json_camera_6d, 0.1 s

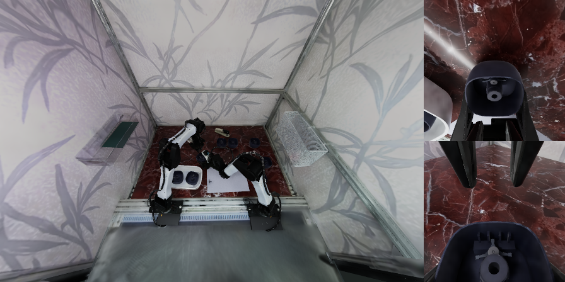R -71 138 944, -72 -28 64, 65 -58 49, 84. L -96 71 898, 8 70 71, 66 -57 49, 23. Camera 867, 2 -63 -78
{"right": {"position": [-0.071, 0.138, 0.944], "rotation": [-0.234, -0.769, -0.595, 0.654, -0.578, 0.488], "gripper": 0.084}, "left": {"position": [-0.096, 0.071, 0.898], "rotation": [-0.749, -0.423, 0.510, 0.658, -0.572, 0.491], "gripper": 0.023}}

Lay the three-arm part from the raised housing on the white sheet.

{"right": {"position": [-0.069, 0.117, 0.916], "rotation": [-0.225, -0.764, -0.604, 0.654, -0.578, 0.488], "gripper": 0.078}, "left": {"position": [-0.096, 0.070, 0.898], "rotation": [-0.749, -0.423, 0.510, 0.658, -0.572, 0.490], "gripper": 0.022}}
